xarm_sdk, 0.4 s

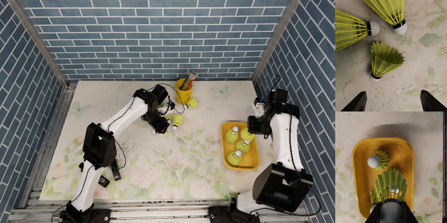R 303 -403 188, 27 -1 -96, -10 -99 -2, 25. L 380 3 94, 3 -20 -98, -76 -64 11, 73. Camera -107 -22 926, 57 -2 -82, -2 -100 1
right.set_servo_cartesian([302.9, -403.4, 187.6, -179.0, -15.9, -6.0])
right.set_gripper_position(231)
left.set_servo_cartesian([380.1, 2.8, 94.2, 173.8, -9.8, -49.2])
left.set_gripper_position(671)

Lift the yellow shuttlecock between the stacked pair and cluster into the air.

right.set_servo_cartesian([296.8, -410.7, 183.1, -180.1, -9.4, -12.2])
right.set_gripper_position(165)
left.set_servo_cartesian([392.6, -2.3, 86.1, 183.3, -10.1, -64.1])
left.set_gripper_position(667)
